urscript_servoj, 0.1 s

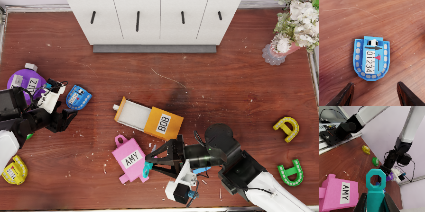R joints 41 76 36 19 -56 -69, 179 15 197, -10 97 -20, 62 22 76, 21. L joints 11 95 49 -18 28 33, 360 293 45, 46 -39 -80, -50 -85 13, 63. Camera 159 2 859, 24 -1 -97, -2 -100 1
servoj([0.7077, 1.3263, 0.6211, 0.3319, -0.9724, -1.2075]) # right
rq_move(198) # right
servoj([0.1942, 1.6590, 0.8508, -0.3088, 0.4938, 0.5692]) # left
rq_move(86) # left

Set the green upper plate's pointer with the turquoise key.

rq_move(255) # right
servoj([0.1270, 1.6207, 1.0528, -0.6165, 0.3037, 0.1380]) # left
rq_move(84) # left
